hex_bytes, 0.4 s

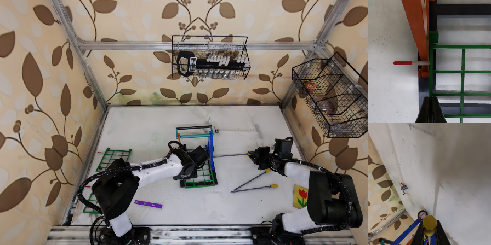R 328 835 479, -41 67 63, 6 70 -71, 13. L -3 825 375, -3 95 31, 100 0 9, 4. Camera 898, 0 77 63, 100 0 0

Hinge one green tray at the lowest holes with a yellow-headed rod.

797800827800800800FFF7EF7F18058127F280BFFF
